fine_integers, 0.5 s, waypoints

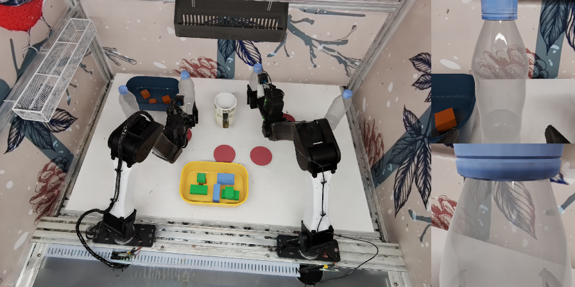R 583 -124 161, 96 27 -10, 28 -95 12, 63. L 503 160 113, 100 -1 -6, -1 -100 0, 71. Camera -192 -7 946, 53 3 -85, 7 -100 1
58348,-12410,16120,-22146,-4378,-20377,6284,50349,16044,11326,22795,-81,21560,7109

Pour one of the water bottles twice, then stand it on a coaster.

56343,-10686,19928,-21934,-5670,-21298,2240,50355,16064,11325,22791,-80,21563,7270
